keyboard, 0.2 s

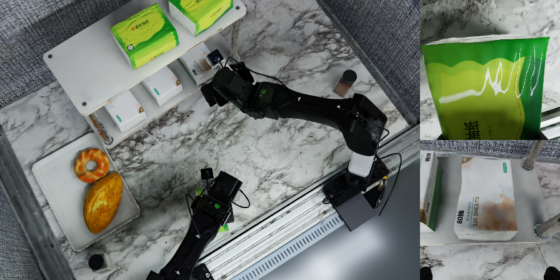R 20 1289 583, -39 65 66, 83 -6 55, 90. L 2 1375 212, -2 99 15, 99 0 16, 55. Camera 1465, 0 96 29, 100 0 0

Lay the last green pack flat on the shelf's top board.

L> r1 x17
